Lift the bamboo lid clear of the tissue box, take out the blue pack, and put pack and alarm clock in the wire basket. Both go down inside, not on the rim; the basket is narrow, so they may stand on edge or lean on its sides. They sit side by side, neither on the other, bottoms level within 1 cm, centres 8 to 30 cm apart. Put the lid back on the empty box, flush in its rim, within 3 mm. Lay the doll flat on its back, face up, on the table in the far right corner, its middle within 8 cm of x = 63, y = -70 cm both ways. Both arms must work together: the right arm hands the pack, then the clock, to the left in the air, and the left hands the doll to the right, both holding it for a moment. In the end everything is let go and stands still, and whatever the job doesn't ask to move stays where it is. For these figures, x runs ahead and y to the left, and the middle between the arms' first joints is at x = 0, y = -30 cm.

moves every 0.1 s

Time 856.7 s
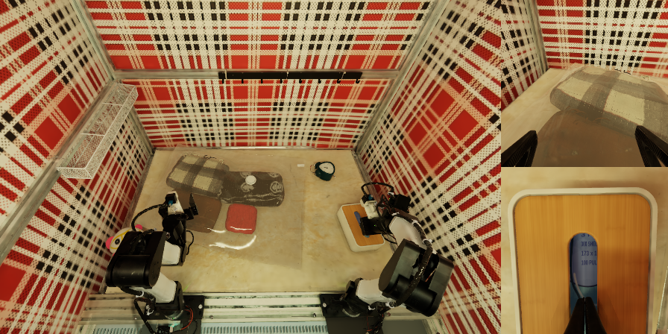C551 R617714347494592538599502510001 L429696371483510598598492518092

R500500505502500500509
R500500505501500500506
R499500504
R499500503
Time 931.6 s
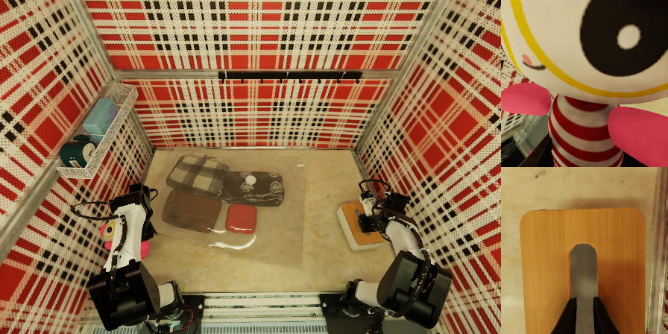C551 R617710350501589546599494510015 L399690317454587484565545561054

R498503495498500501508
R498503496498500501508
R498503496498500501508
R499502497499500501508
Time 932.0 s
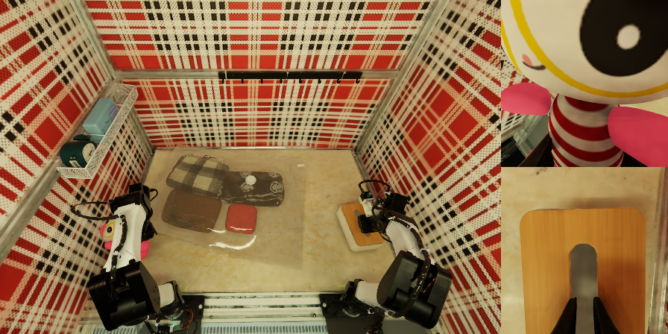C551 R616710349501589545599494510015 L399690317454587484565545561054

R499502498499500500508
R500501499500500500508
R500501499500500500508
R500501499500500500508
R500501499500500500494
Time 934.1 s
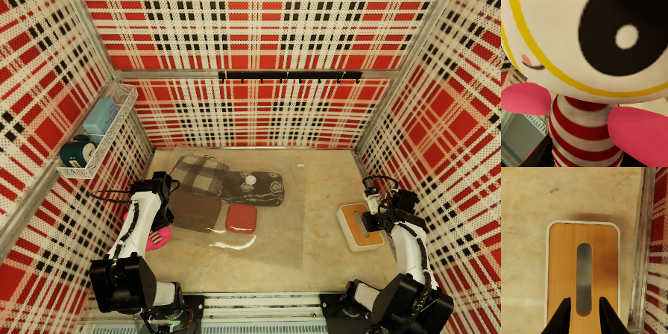C551 R614695346504586551598488514027 L418688330466594493569530565053

R490471483506493490506 L545498509502493488490
R487475484507492488506 L544498509502493488490
R485479485506492488500 L543499509502493488490
R478489487505492488500 L543499509502493488490
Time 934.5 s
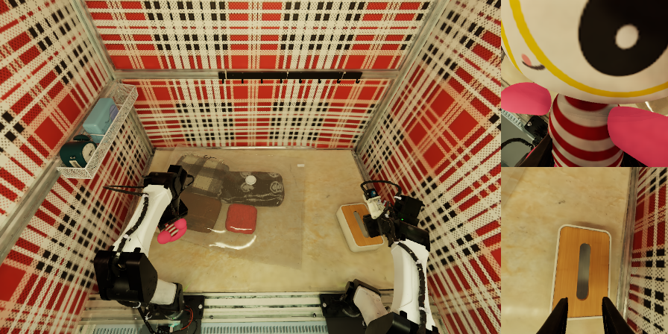C551 R610685342509579560595475519032 L431686336476597499570518569053

R475495491505492488500 L544499510501494488490
R474499494505493488500 L543499510500494488490
R475498497507495487506 L543499511500494488490
R475497501509497487506 L543499511500494488490
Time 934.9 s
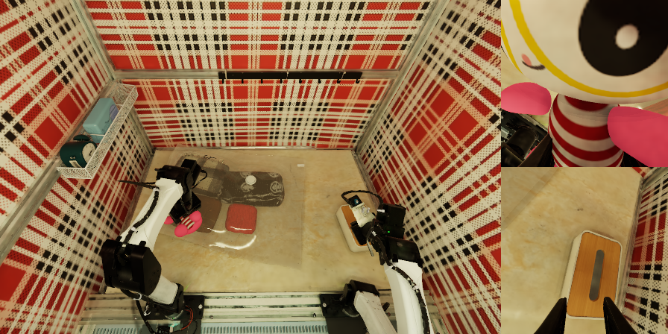C551 R598684339508575566587462532036 L445685342486599503569508572053

R476496504510499487500 L543499511500494488490
R478494506512501488500 L544498513500495488490
R480492507514502488500 L544498515501495488490
R481491507514503488500 L543499516502495488490
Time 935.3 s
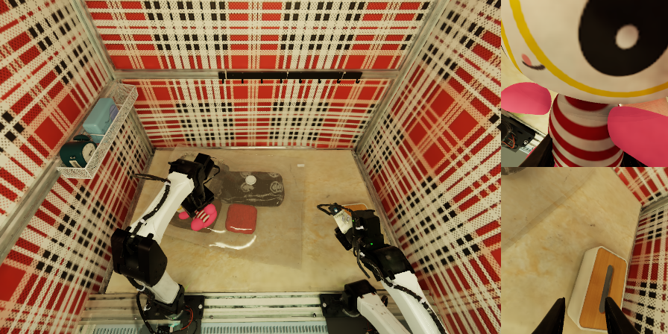C551 R585685338508568573577449539037 L458683348496600506568499574053

R481490508515503488507 L544499516502495488490
R480487509516504489507 L544498516502495488490
R480488509516504489500 L544498517502495488490
R478488509516503489500 L544498517503495488490
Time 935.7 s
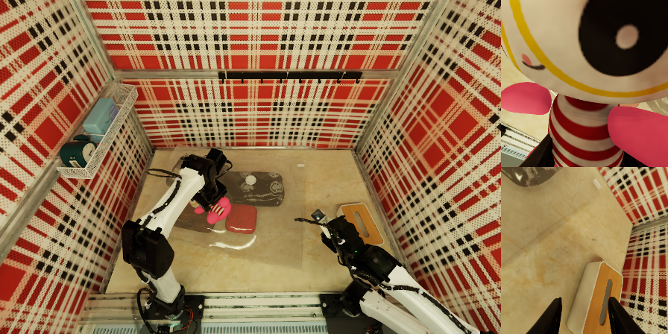C551 R574685338509560580566437540044 L471682354505599510565489575053

R477488508517503490500 L545498518503495487490
R476487508518502491500 L545498518503496488490
R474487507518501491507 L545498519503496487490
R473486507518501492507 L546498520503496487490
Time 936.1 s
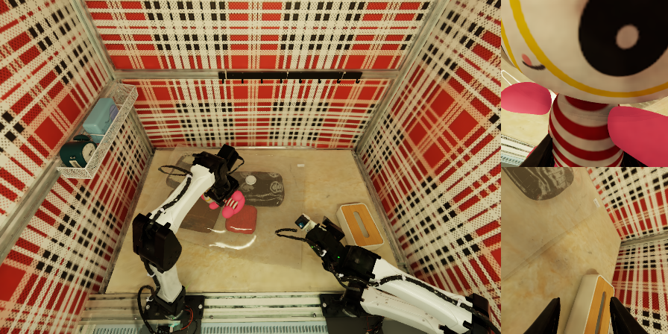C551 R564685339510550586554425538048 L484680360514598515560479577053

R472485507518500492500 L545498520503496488490
R471486506518499493500 L546497520503497488490
R469485505518498492500 L546497520503497487490
R468485505517497492500 L545497520503497487490
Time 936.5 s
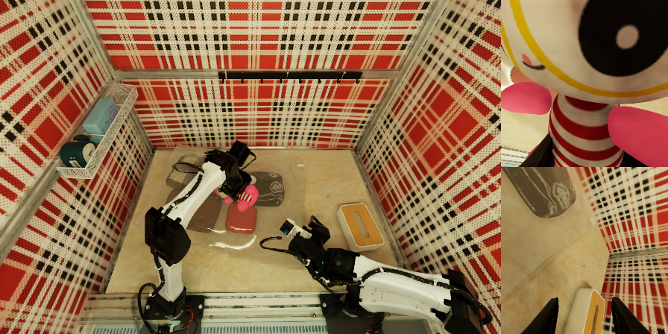C551 R553684340508539592542415533050 L497679366523595520556470578053

R466485505517497491506 L546497521504497487490
R466485504517496491506 L547496521504497487490
R466486503516496492500 L546496520504498488490
R463486502517495491500 L542496519504498488490
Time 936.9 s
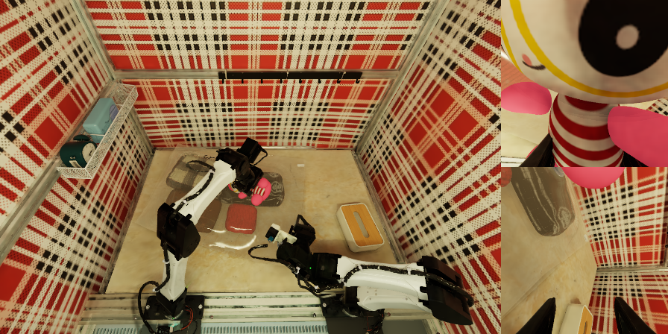C551 R542684340504528596528408526056 L509678372531591526550461577053

R459485502517495490500 L537496517503498489490
R465485502515496493500 L528498513502499491490
R466482503515496494506 L520498509501500493490
R468481504514496496506 L512499504501501495490
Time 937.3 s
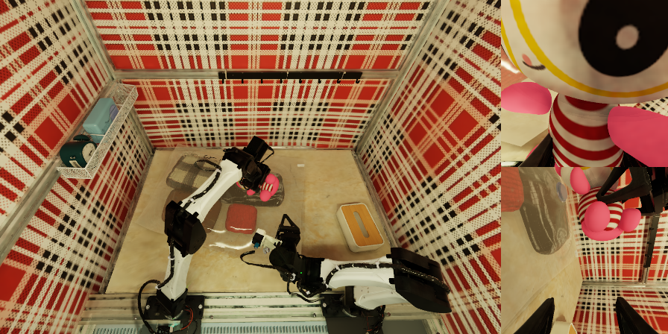C551 R529683341498517599513402517059 L516677376536589529546457578053

R470484503513497496500 L509500502500501496490
R475485505510497498500 L508500501500501497490
R481484506509498500500 L508500501500502497490
R483484507507498502500 L508500501500502497490
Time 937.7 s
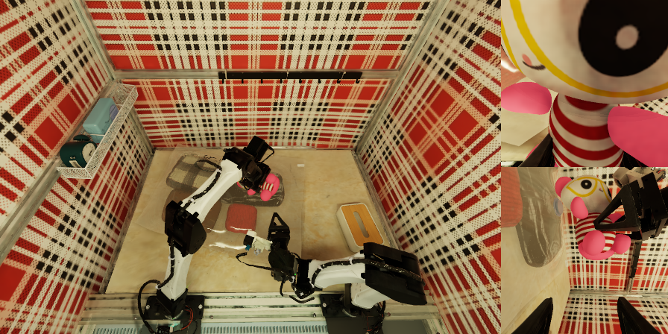C551 R522682343494509599504401509061 L516677376537589529545456578053

R484487507506499503500 L507500501500502497490
R487488506504499504500 L505500501
R490489507503500505500 L503500501
R493491509503500505500
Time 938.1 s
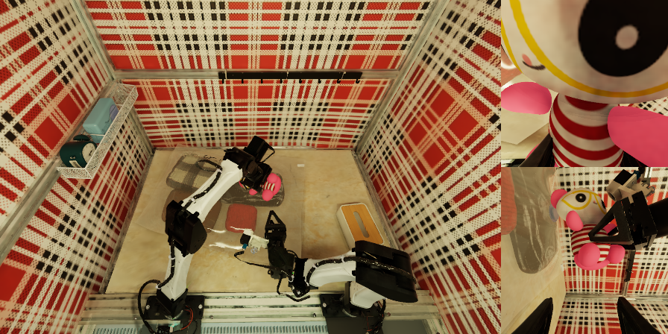C551 R520681345493506600502400507061 L518677376539588528545455577053

R493492510502501505500
R493494510502501504500
R493494508501500504500
R494495505501500504500
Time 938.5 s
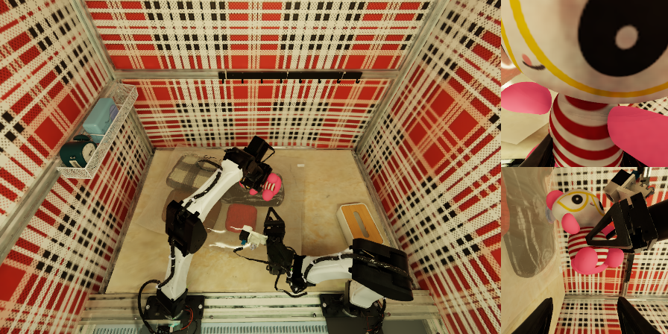C551 R519680347493506600503400506061 L518677377539588528545455577053

R495496503501500504500
R495496502501500504500
R495496502501501504500
R496496502501501504500
